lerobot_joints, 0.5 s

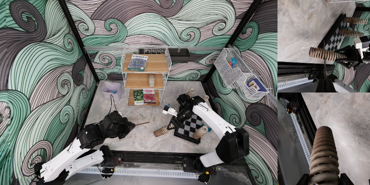R joints 23 92 76 -81 -42 -35, 190 -101 181, -34 58 -74, 70 -37 -61, 43. L joints -48 42 58 -56 4 -89, 142 125 272, 46 -63 -63, 40 -49 77, 3. Camera -101 60 897, 61 7 -79, 8 -100 -2
{"right_j1.pos": 22.9, "right_j2.pos": 91.6, "right_j3.pos": 75.6, "right_j4.pos": -81.1, "right_j5.pos": -41.8, "right_j6.pos": -34.6, "right_grip.pos": 46, "left_j1.pos": -48.4, "left_j2.pos": 42.3, "left_j3.pos": 58.2, "left_j4.pos": -55.8, "left_j5.pos": 4.2, "left_j6.pos": -89.0, "left_grip.pos": 3}

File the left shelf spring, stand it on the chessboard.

{"right_j1.pos": 21.0, "right_j2.pos": 91.4, "right_j3.pos": 83.1, "right_j4.pos": -86.3, "right_j5.pos": -23.2, "right_j6.pos": -55.2, "right_grip.pos": 24, "left_j1.pos": -48.5, "left_j2.pos": 41.5, "left_j3.pos": 56.0, "left_j4.pos": -60.3, "left_j5.pos": -0.1, "left_j6.pos": -90.8, "left_grip.pos": 0}
